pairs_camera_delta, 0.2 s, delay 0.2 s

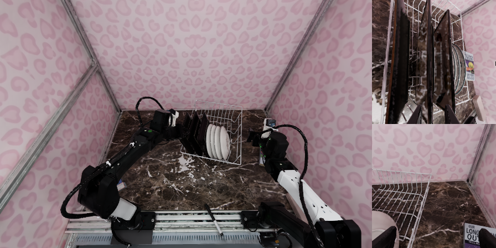R 377 35 791, 13 -55 82, 99 7 -10, 93. L -2 42 793, 68 2 73, 71 -26 -65, 26. Camera 876, -1 -64 -77

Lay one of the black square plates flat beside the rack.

R: position x=+0 y=+0 z=+0 | L: position x=+24 y=+15 z=+25 rotation rx=-0.3 ry=-0.4 rz=-1.2 grip=+1
